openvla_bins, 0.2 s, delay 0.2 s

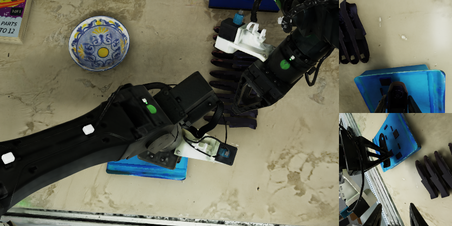R 124 -18 760, -53 56 63, 53 -36 77, 39. L 6 48 823, 16 15 97, -31 94 -10, 27. Camera 860, -4 -31 -95

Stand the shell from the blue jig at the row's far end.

128 128 128 128 128 128 105 139 131 124 150 140 141 0
